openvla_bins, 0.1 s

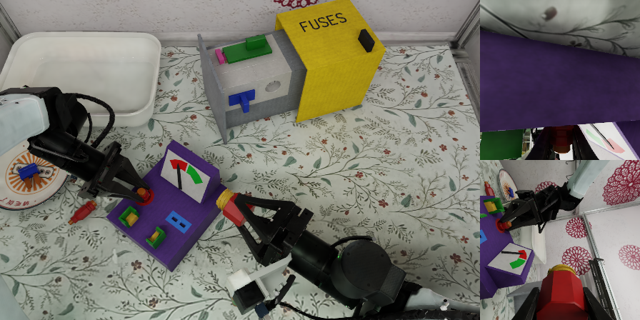R 4 76 539, -82 -51 25, 13 -60 -79, 38. L -188 59 688, 74 51 45, 30 -84 46, 20. Camera 708, 0 -49 -87

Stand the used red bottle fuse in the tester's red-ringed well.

128 128 128 128 128 128 0 128 128 127 127 128 128 103
